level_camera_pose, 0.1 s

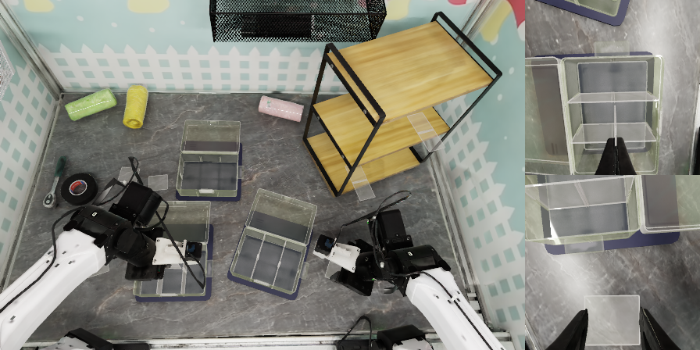R 209 797 189, -39 91 16, 38 0 92, 47. L -180 768 190, 26 97 -1, -1 0 -100, 1. Camera 863, 4 88 47, 100 -4 0
R552699297461591516538500592047 L455692297526597499499500400001

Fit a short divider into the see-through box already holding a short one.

R552699297461591516538500592042 L455693298526596500499500400000
